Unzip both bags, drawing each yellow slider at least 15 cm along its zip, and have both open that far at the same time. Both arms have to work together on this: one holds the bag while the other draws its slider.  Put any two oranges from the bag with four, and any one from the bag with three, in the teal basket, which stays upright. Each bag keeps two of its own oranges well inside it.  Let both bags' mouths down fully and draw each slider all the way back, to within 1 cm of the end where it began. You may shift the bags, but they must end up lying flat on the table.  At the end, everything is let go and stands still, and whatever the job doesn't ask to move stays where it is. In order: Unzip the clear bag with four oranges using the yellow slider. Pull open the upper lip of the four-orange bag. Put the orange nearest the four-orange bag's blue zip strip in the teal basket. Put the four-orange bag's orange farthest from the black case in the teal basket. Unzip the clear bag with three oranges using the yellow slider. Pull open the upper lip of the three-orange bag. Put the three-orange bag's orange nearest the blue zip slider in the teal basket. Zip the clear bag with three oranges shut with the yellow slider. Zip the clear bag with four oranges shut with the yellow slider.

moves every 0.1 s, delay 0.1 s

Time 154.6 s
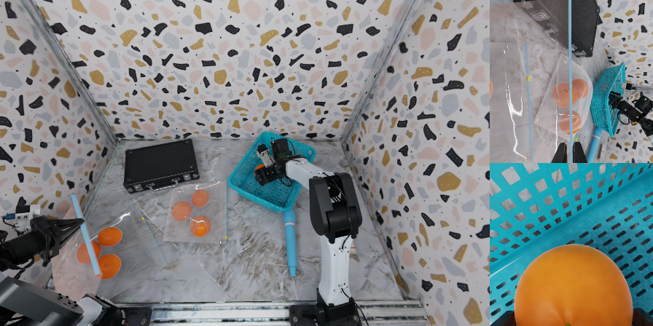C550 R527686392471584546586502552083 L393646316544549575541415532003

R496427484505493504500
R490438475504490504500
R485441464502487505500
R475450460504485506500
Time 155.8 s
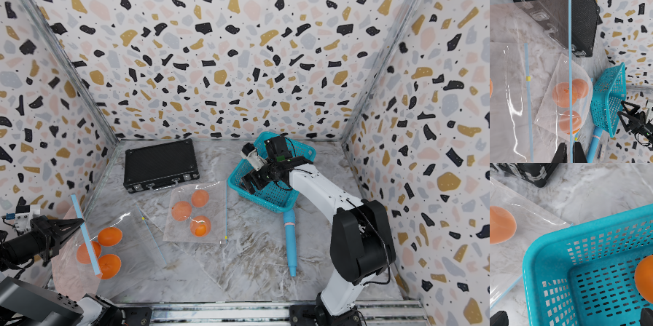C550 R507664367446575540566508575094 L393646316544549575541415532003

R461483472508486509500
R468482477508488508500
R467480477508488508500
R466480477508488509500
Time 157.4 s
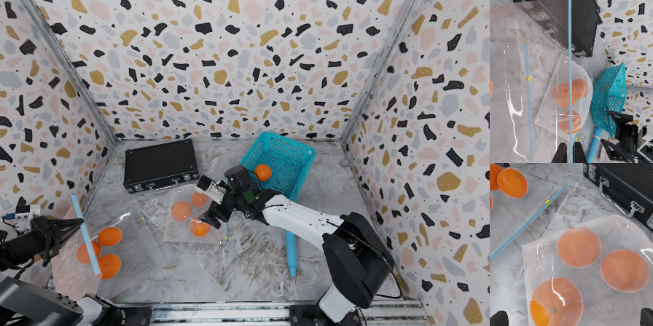C550 R470663337420557519526505596094 L393646316544549575541415532003

R463489471505487509500
R470492475503489508500
R470497476502491506500
R468499476502492506500
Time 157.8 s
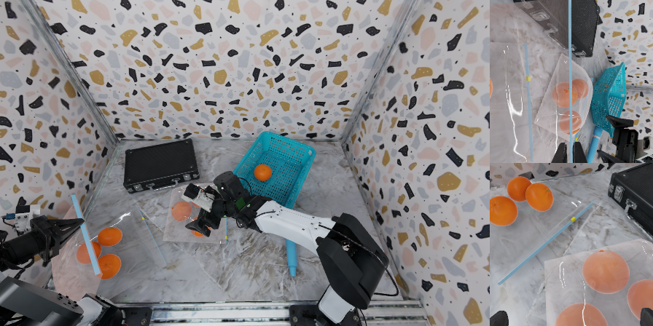C550 R461663330415552512516503599094 L393646316544549575541415532003

R463501473503492506500
R470499479503494505500
R470500482503497504500
R468500484503500504500
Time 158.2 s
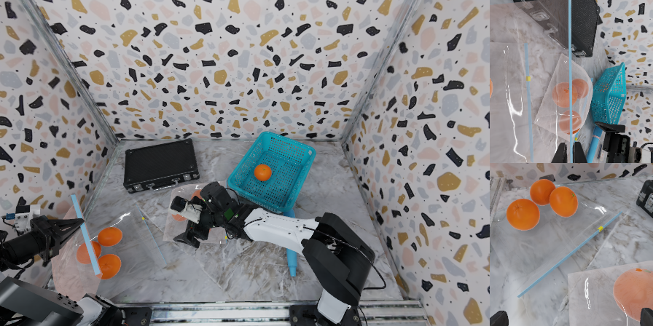C550 R452666321414550505507503600094 L393646316544549575541415532003

R463503482502501504500
R469499487502501504500
R467494489503502505500
R464492489504503505500
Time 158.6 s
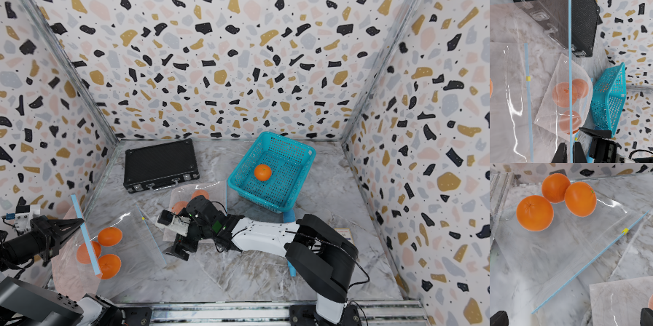C550 R444672314414551503506504600094 L393646316544549575541415532003

R458494486504503506500
R467495488503502505500
R468497487502502504500
R466496488502502504500
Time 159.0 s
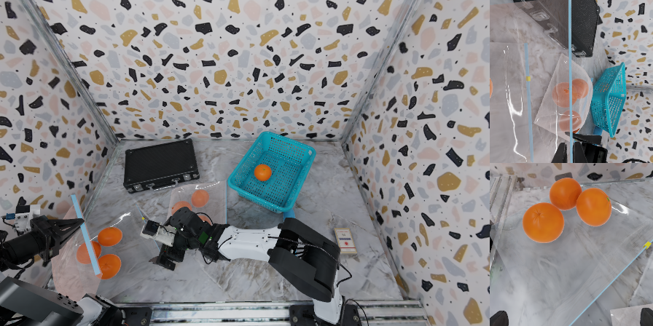C550 R435675308414551503505503600094 L393646316544549575541415532003

R459497486503502505500
R467496488502502505500
R470497486502501504500
R473495490502502504500
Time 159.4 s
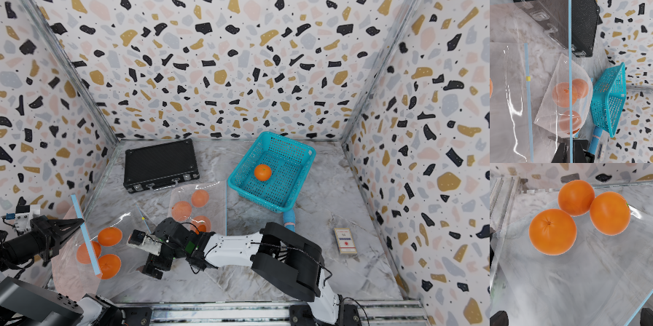C550 R426679303414551503505502600094 L393646316544549575541415532003

R471492492502502505500
R474493493502502505500
R478494492502502504500
R481492492502501504500
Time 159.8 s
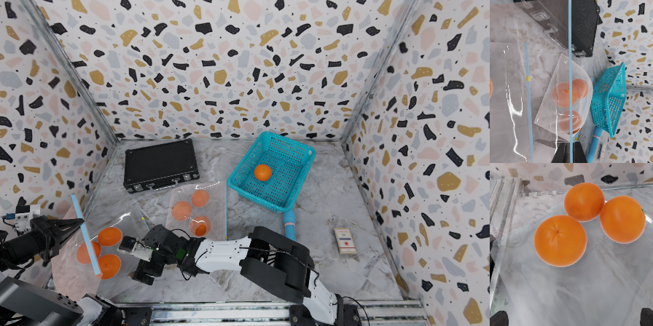C550 R420681301414550505506502600094 L393646316544549575541415532003

R483491495502502504500
R484490496501502505500
R484491496501501504500
R484492495501501504500
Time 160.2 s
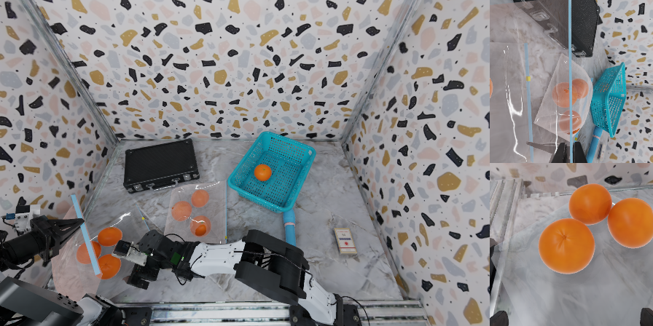C550 R418682299414550505507502600094 L393646316544549575541415532003

R484491495502501504500
R486491496502501504500
R489490497501500504500
R490489499501501504500
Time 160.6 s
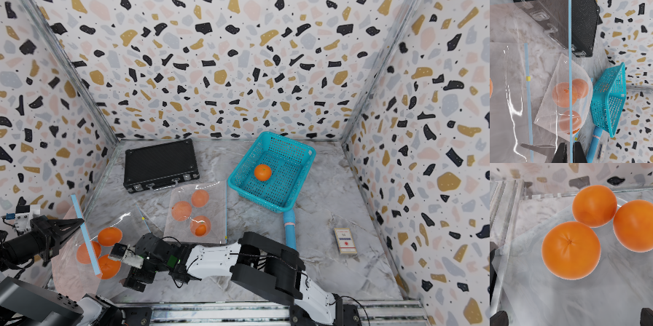C550 R416683298414550506507501600094 L393646316544549575541415532003

R491489499501501504500
R491488499501501504500
R491489499501500504500
R493490499501500503500
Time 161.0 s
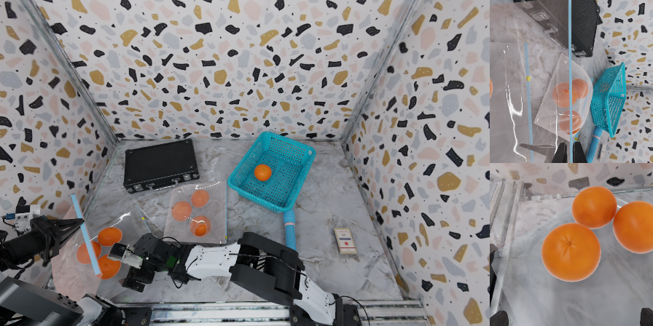C550 R415682298413549506508501600094 L393646316544549575541415532003

R495493499
R498498499
hold
hold
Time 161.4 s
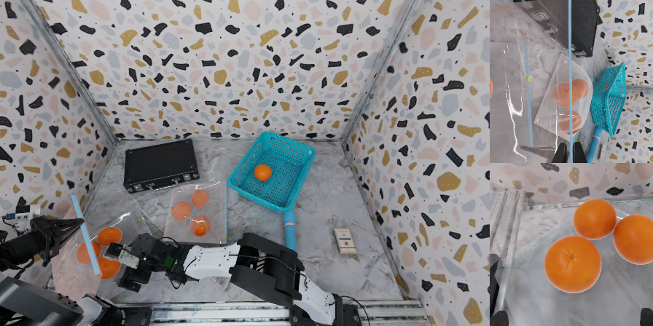C550 R413680298412547506508501600094 L393646316544549575541415532003

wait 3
R500504501500499502500
R500508501500498504500
R496517501500495507500
R494527500500493509500
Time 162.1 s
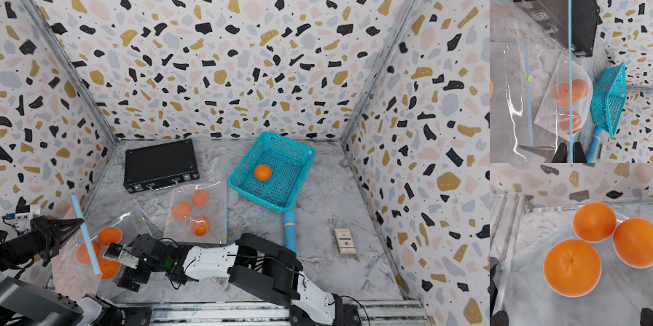C550 R412680298410543506507500600094 L393646316544549575541415532003

R485531499500493508500
R479527501500494507500
R481510502501496506500
R478495502501497506500
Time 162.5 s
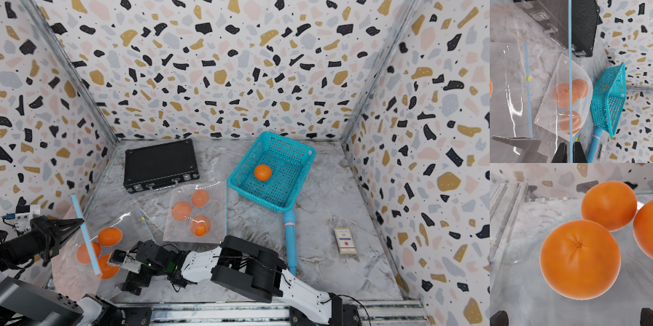C550 R407694297409541502503502600094 L393646316544549575541415532003

R478489501501497505500
R477494500501497504500
R484505498
R490513497499498497500
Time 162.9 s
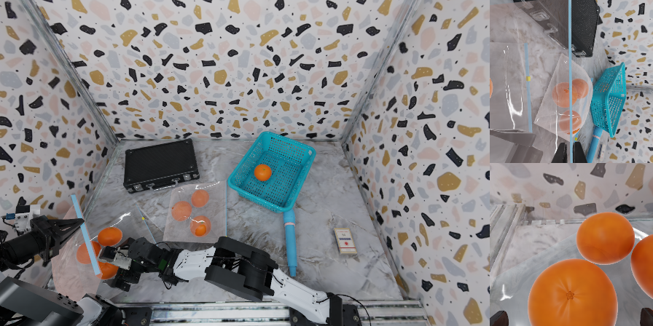C550 R399689299406533503503500600094 L393646316544549575541415532003

R493514497499498496500
R493511497499498497500
R493509496500498497500
R494509496500498497500
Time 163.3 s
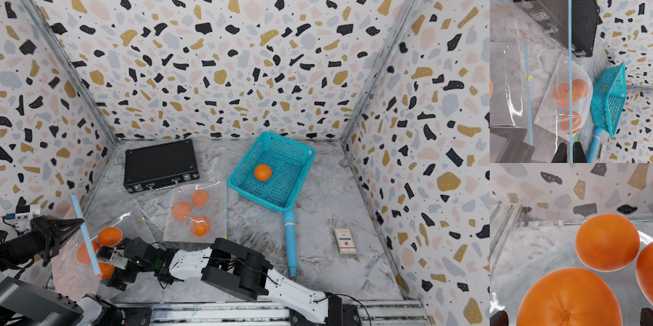C550 R395691300406533502502500600094 L393646316544549575541415532003

R497509496500498497500
R498509497499498497500
R497509498499499497500
R498508498500499497495
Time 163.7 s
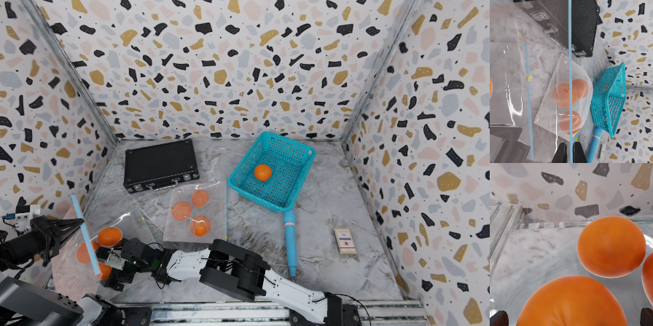C550 R394691299406534502502500600094 L393646316544549575541415532003

R500508497500499497495
R502508497499499497492
R502507497500498497492
R502507498500499497492
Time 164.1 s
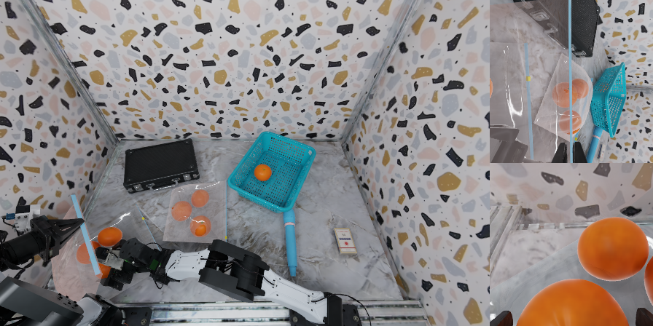C550 R393692299406534502502500600084 L393646316544549575541415532003

R502507498500499497492
R501506498500499498492
R501504499500499498492
R500502499500499499492
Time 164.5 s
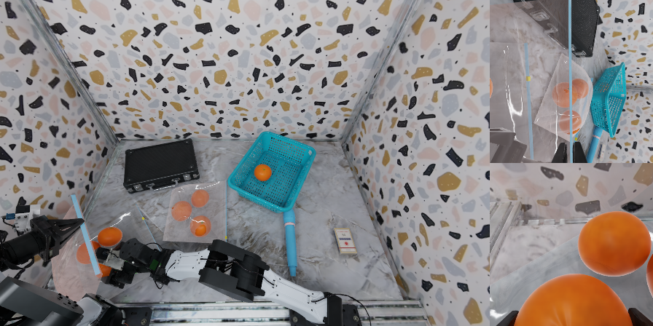C550 R394693299407536501502501600073 L393646316544549575541415532003

R500500499500499500492
R500500499500499500492
R500500499500499500492
R500500499500499500495
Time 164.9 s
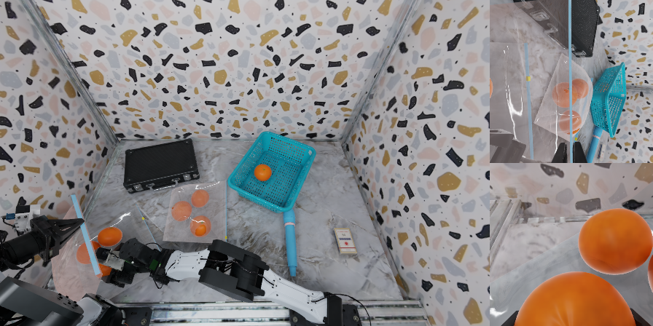C550 R394693299407536501501501600070 L393646316544549575541415532003

R500500499500499500495
R500500500500500500506
hold
hold
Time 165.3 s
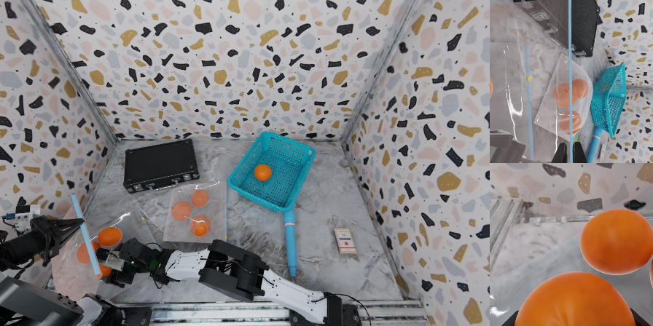C550 R394693299407536501501501600070 L393646316544549575541415532003

hold
R505496502
R510491505
R519482510
R528472513
R528467515
R527458524
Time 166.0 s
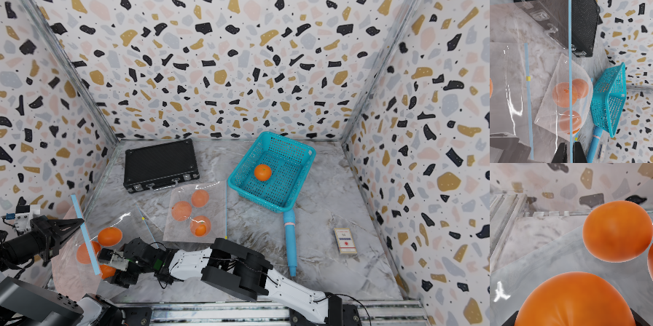C550 R400693299408539499500502600070 L393646316544549575541415532003

R524450527501500504500
R525445528501500504500
R518453520501500504500
R519455518501499504500 L502501502499500501500
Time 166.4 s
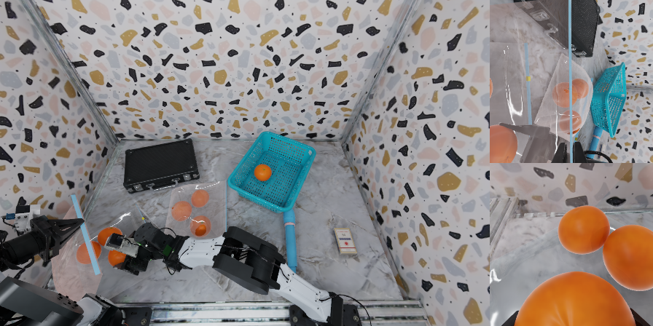C550 R406683308408538501501502600070 L393646316544549575541415532003

R521457517501499503500 L504503503498500502500
R526456520 L506504505498500503500
R522459519 L505504504498500503500
R523454519502500503500 L507508506497499505500
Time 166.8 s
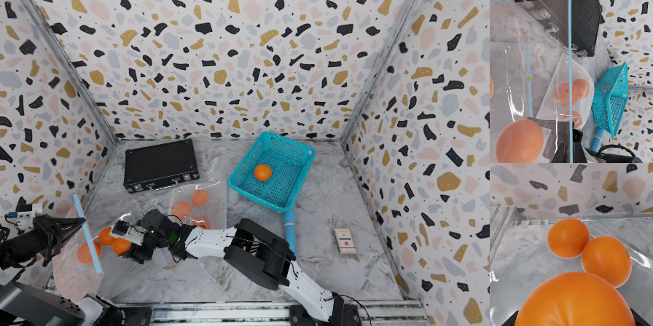C550 R411675314407538500501502600070 L394646317543551574542416534003

R525454516 L510512509495499507500
R529453516 L513516512494499509500
R525459513 L507512510495497508500
R528460515500501501500 L504515512494496509500
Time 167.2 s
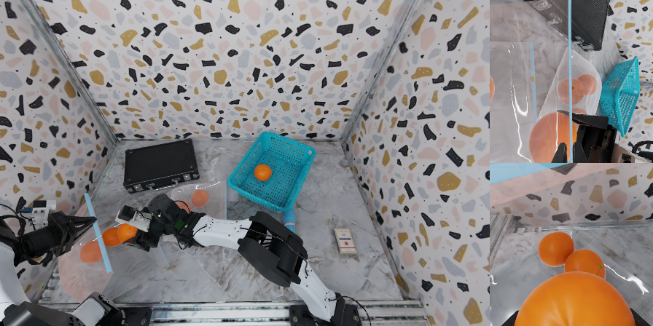C550 R417665320407537501501501600070 L401649319542558570549421536003

R532465515499502500500 L504517514493496510500
R536466517499503499500 L507521516491496512500
R541469523499506500500 L506522516491495513500
R543472525498509499500 L504523516491493513500
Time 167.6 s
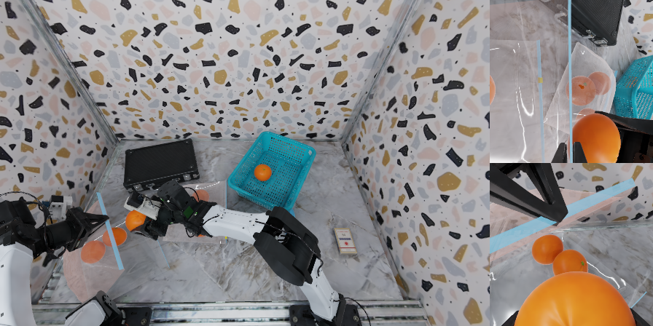C550 R425659326408538503505503600070 L406654323537567564557429541003

R544478525497510499500 L502523516492492514500
R532483516498508499500 L497518512494492511500
R533485517498509499500 L496518511495492511500
R536486519497511499500 L497519512494493511500
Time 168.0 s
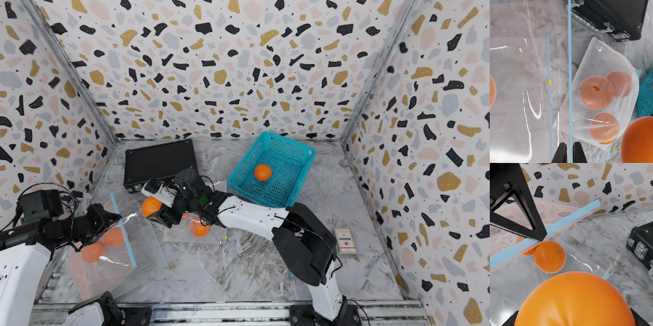C550 R434656333409541509512505599070 L409659326529575559564439547003

R543486525496514498500 L502524513493494513500
R536484523498513499500 L499520511494495510500
R536483523498513499500 L497520510495494511500
R538485522497513499500 L497521510495494512500
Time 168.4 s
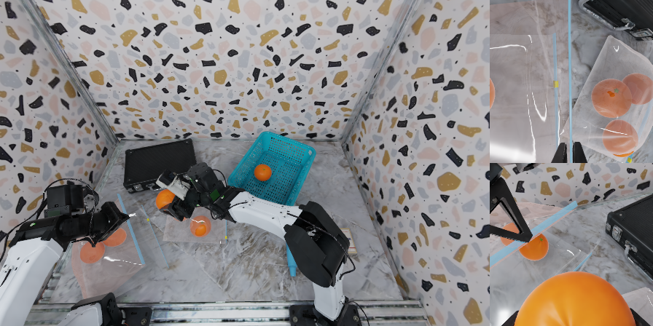C550 R444655340412544517522507597070 L412665329521582553569449551003

R544487526496515498500 L501526511493495513500
R537487522497513499500 L499521509495496511500
R537487521498513498500 L497521509495495511500
R538488520497513498500 L498522508495495512500
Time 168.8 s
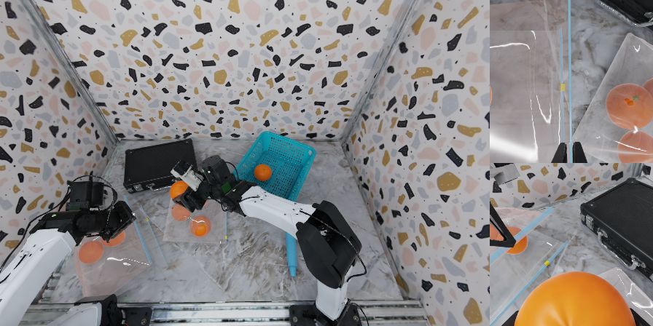C550 R453654347415547525533510594070 L415671331513587547574460554003

R544489524496515497500 L500527508494496513500
R538489520497513498500 L498521507496496511500
R538489519498513498500 L496521506496496511500
R539488519498513498500 L496522506496496512500
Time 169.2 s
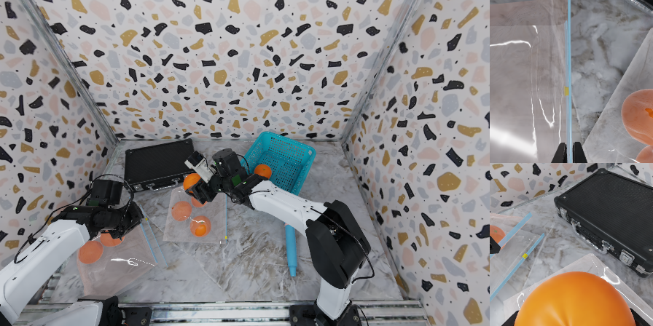C550 R463654355420551533544511589070 L416678332504591540577471557003

R544488523497515498500 L498526506494497513500
R538488519498513498500 L497521505496497511500
R537486519498513498500 L496518505497497511500
R537484519498513498500 L495518504497497511500
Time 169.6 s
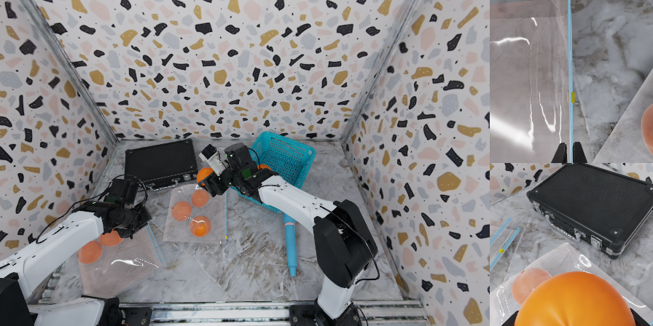C550 R473655361427556539554513583070 L418684333496594534579483559003

R542481524498515499500 L496521504496497512500
R535478521500513500500 L496516504497497510500
R536477521500513499500 L495514504498497509500
R536478521500513499500 L495513504498497509500
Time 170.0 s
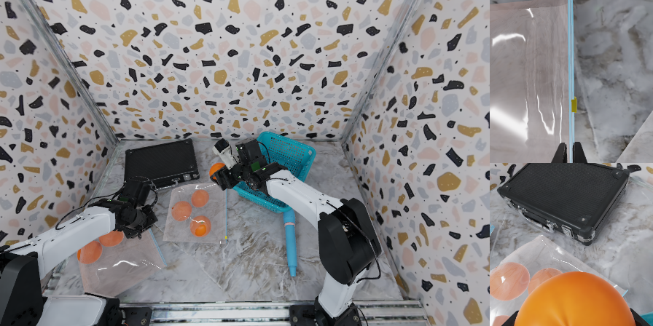C550 R483656368433560544563514576070 L418691333488595529580492559003

R542478525500515498500 L495515504497497510500
R536482520500513499500 L495511503498498508500
R536485519499513498500 L494506503499498507500
R536487520498513498500 L495503503500498506500
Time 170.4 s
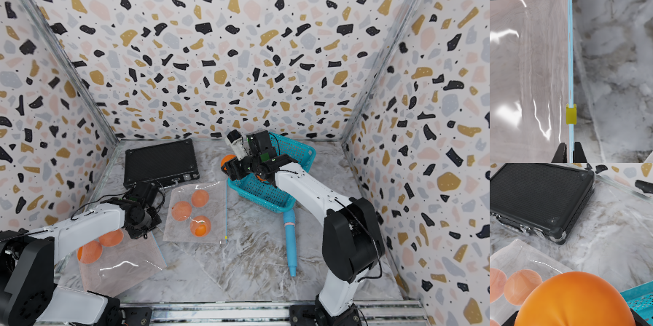C550 R493653375440562551572514568070 L418695334483595525580499560003

R541487525498515497500 L495505503500498506500
R535491521498513498500 L496505502500499505500
R536498520496513497500 L497504502500499504500
R537501520495513496500 L497503501500499503500
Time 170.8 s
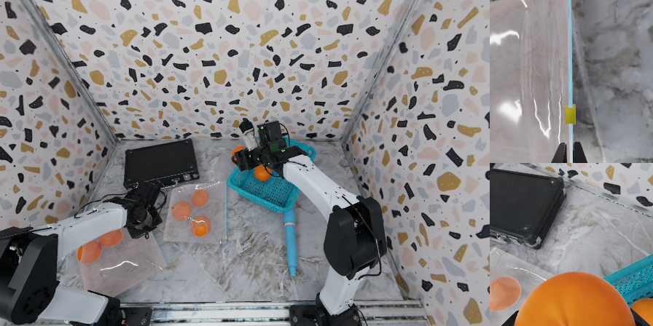C550 R502649382447563556579513560070 L418695334480595525580501560003

R542498525495515496500 L497503501500499503500
R535497520497513497500 L497503501
R536497519496513497500 L497503501
R537498519496513496500 L498502501
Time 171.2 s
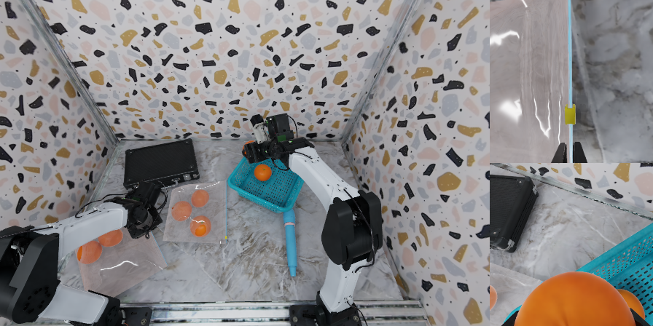C550 R512649389455567559585512551070 L417695334478594525579502561003

R542497524495515496500 L499502500
R537498518496513497500 L499502500
R537499517496514496500 L499502500
R538500517495514496500 L499501500
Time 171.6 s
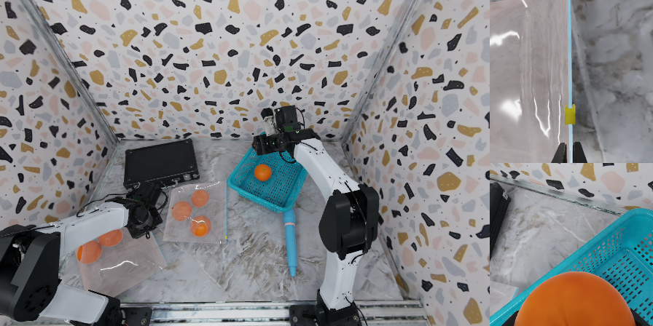C550 R522649397464570561591511540070 L417696334478594525579503561003

R542498522495515496500
R536499516496513497500 L499501500
R535510514495515496500
R533519514494516495500
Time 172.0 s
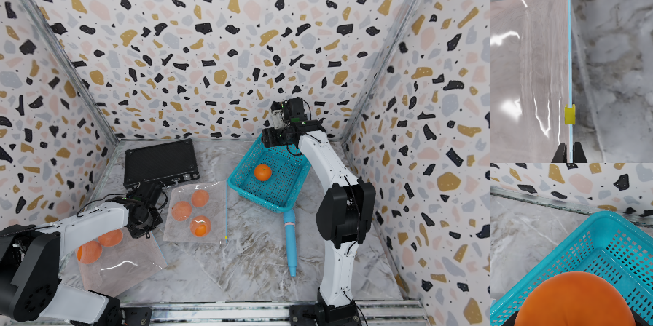C550 R531649404473573563595509530070 L417696334478594525579503561003

R528519514495515496500 L499501500
R524528511495516496500 L499501500
R520533507496516496500 L498501500
R515537508497516496500
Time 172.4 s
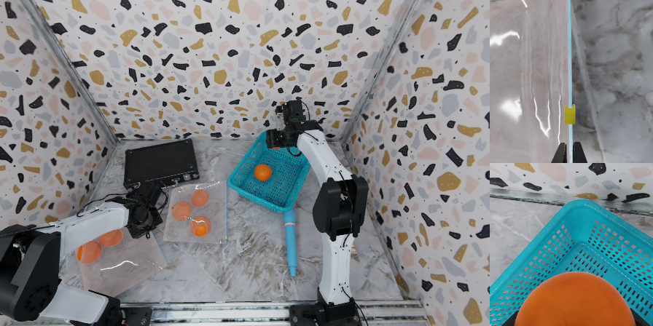C550 R536657408483578561598507519070 L417696334478594525579503561003

R511530506498513497500 L499501500
R510534507498513497500 L499501500
R508535507499513497500
R506540509499514496500 L499501500
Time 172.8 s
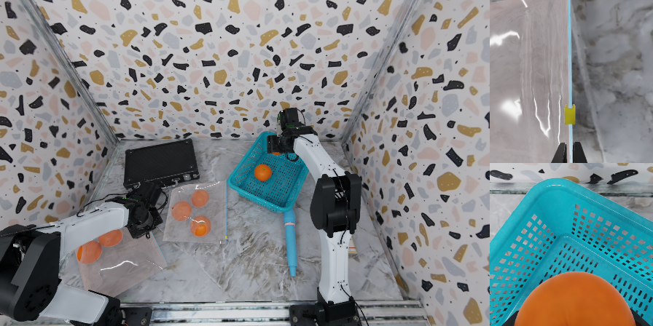C550 R538668409491580559600505508070 L417696334478594525579503561003

R505533507500512496500 L499501500
R506533506500512497500 L499501500
R508529505500511497500
R508526506501511497500 L498502500
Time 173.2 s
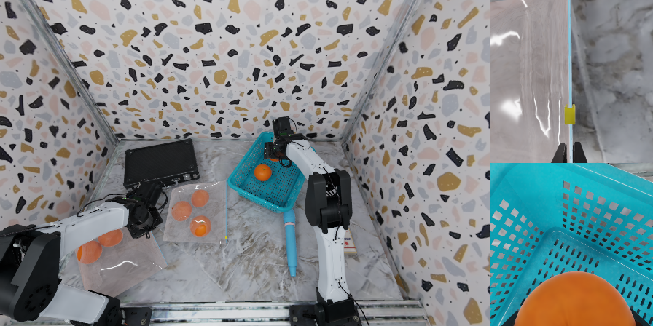C550 R538679411498582557600503500070 L417696334478594525579503561003

R507525505501510497500
R506522502501508497500
R505518501501506498500
R506515501501505498500
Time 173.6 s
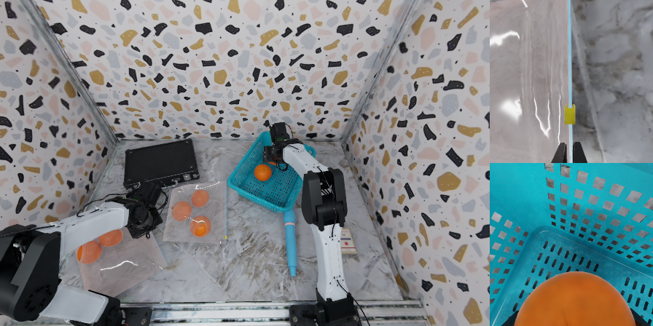C550 R538687412502583556600501495070 L417696334478594525579503561003

R506512501501505498500
R506512500501504498500
R506511499501504498500
R505512498501504498500
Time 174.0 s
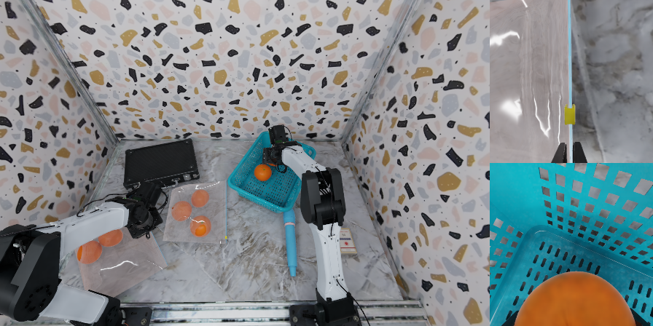C550 R539689413503582557600501494070 L417696334478594525579503561003

R505512499501504498500
R505511499500504498500
R505509499500503498514 L499501500500500500517
R505506498500503499514 L499501500500500500517
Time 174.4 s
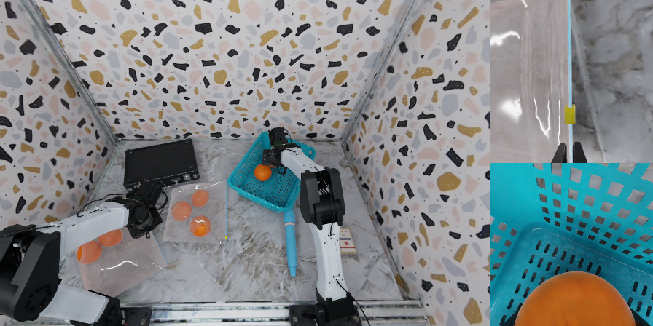C550 R539692413503582557600501493074 L418695335478594525579503561008

R505504498500503498509 L498502499499500501511
R505504497500503498500 L498502497
R505504497500503498500 L498502497
R505504497500503498500 L498501497
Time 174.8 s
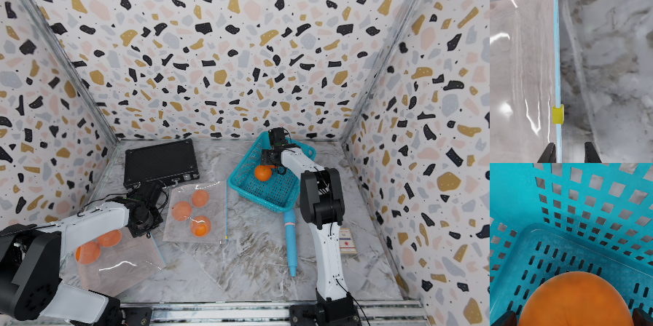C550 R539692413504582557600501493082 L418696335478594526579502561019

R505504497 L499501497
R504503496 L499501497
R503502496 L499501498
R503502495
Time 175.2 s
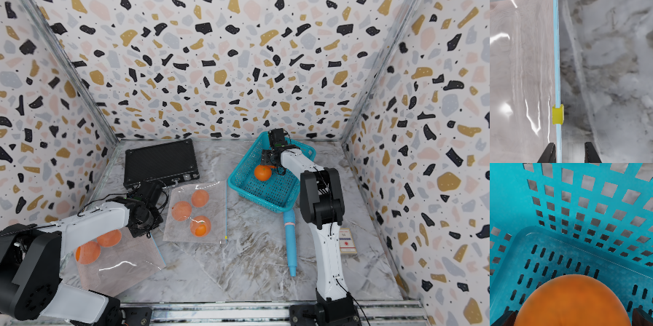C550 R539692414505581558600501490082 L418696335478594526579503561019

R502502495
R502501496
R502501496
R502501496
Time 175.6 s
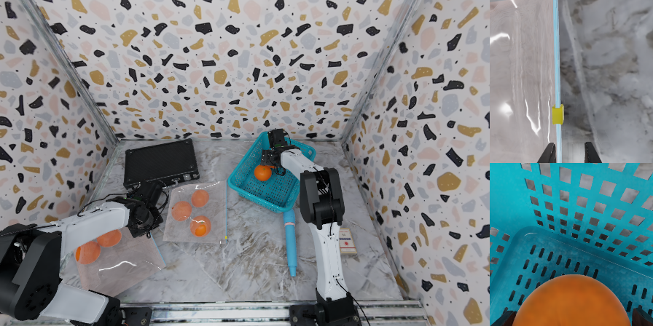C550 R540692413506581558599500490082 L418696335478594526579503561019

R502501496
R501501496
R501501496
R501500497
R501500498
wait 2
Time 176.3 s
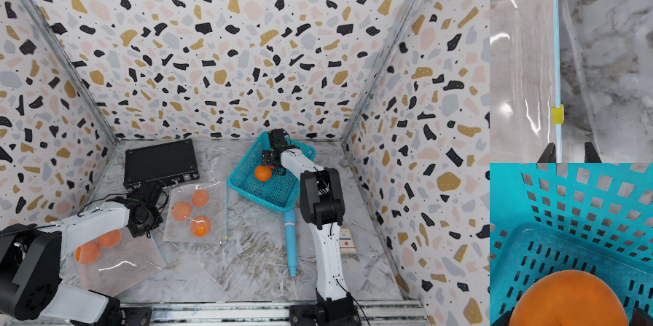C550 R540692413506582557599500490082 L418696335478594526579503561019

hold
R499493499 L500495499
R499486498 L500490499
R499469493 L502476498499501500500
R497453490 L504462501500502499500
R492439482506500502500 L515448504500506497500
